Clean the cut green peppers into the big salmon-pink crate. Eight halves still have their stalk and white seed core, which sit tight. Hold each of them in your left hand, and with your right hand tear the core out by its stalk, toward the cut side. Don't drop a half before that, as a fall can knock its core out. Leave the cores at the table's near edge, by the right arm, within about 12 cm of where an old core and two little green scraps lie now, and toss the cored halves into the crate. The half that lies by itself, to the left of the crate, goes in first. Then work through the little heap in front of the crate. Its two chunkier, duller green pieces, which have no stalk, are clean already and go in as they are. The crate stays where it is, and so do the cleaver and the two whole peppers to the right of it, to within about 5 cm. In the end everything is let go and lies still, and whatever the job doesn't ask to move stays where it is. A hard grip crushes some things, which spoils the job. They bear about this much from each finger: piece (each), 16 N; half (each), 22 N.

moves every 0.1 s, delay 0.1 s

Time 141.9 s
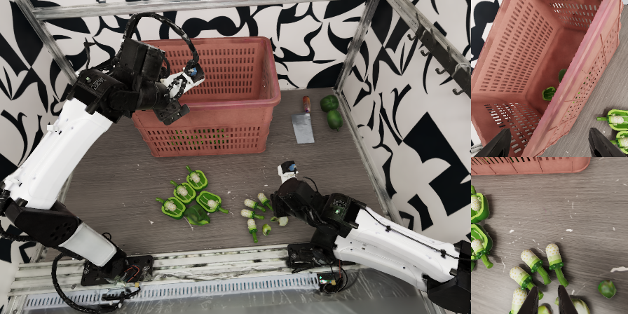C555 R532683344466574559594524524019 L463620379524569569542556429074

R472459509500461522500 L494522466503513518500
R475454513503466523500 L494523470502511517500
R475449515506465524500 L496524472503512516500
R475448514507463525500 L496527474504512516500
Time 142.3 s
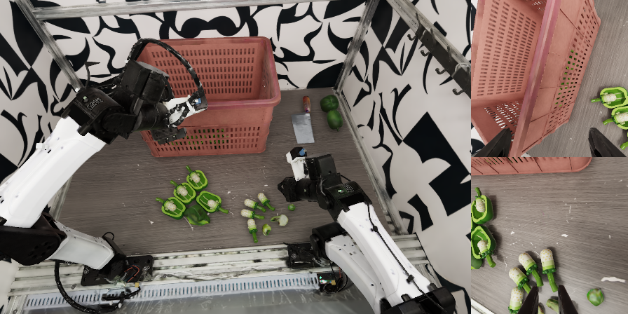C555 R532679349449574543585538536019 L462624369522571567525562426074

R481450515508469523500 L496530476503511515500
R481458509510475519500 L497531477503512515500
R478467499512480515500 L498532480504512514500
R480471496512485513500 L498534480504512514500
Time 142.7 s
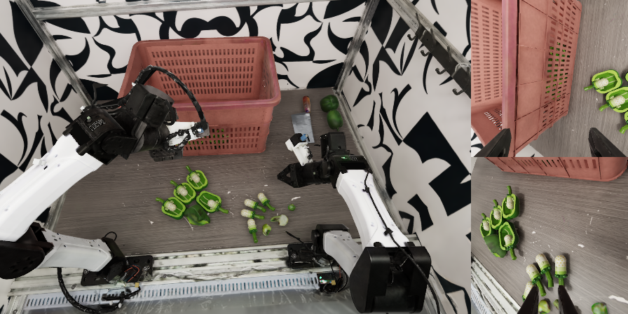C555 R532674353435569532574548546019 L461633361520573565509565424074

R483473499511489511500 L498536479504513514500
R485475501509491510500 L499536480505513514500
R487477503508493509500 L499536481504512513500
R489479503507494508500 L499538480504512514500
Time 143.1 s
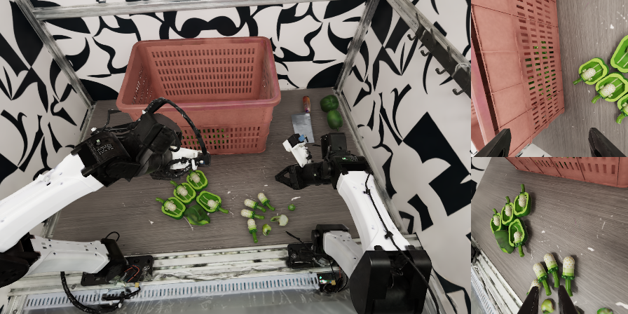C555 R530672352431565530569549553019 L461644353518575563490566425074

R491484502505495507500 L498539480504513514500
R493489501504497506500 L497538480504512514500
R495493501502498504500 L497539480504512514500
R497497501 L497539480504513514500
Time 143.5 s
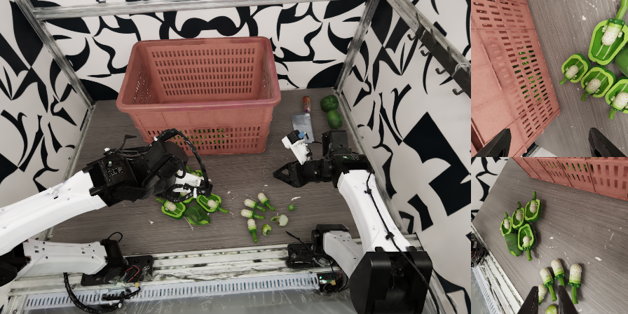C555 R528667352426560530564550559019 L461657345517577562470564429074

L496539480504512513500
L495540480503512514500
L496540479503512514500
L495539480503512514500
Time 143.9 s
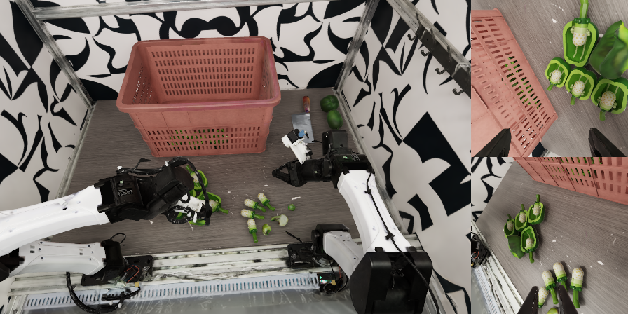C555 R527667352425558530563550560019 L462668337516578561453560436074

L494541480503513514500
L493541481503512514500
L494538482503512513500
L494529488503508511500
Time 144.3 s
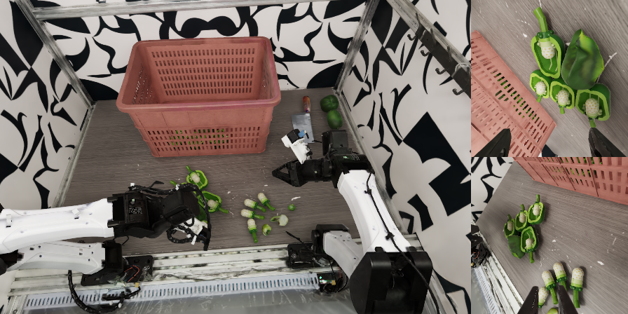C555 R527667352425558530563550559019 L462678331515579560439555443074

L495527496503506509500
L494527502502503508500
L494528504502503508500
L494526504501503507500
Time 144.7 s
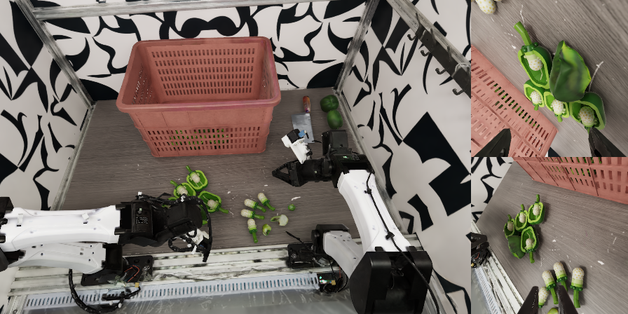C555 R527667352425558530563551559019 L463684329515579560434553447074

L494523503501503506500
L493521503501502506500
L493520502501502506500
L492521502500502507500
